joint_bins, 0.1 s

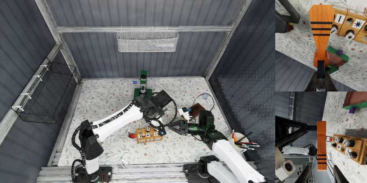R joints 6 48 22 -8 -65 44, 192 -130 183, 24 94 -24, 19 -29 -94, 41. L joints -59 106 107 -68 -10 104, 246 -46 217, 35 -24 -91, -27 90 -34, 13. Camera -122 54 880, 63 -1 -77, -2 -100 -1

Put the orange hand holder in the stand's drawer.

136 135 128 142 134 133 113 128 128 127 128 128 128 0
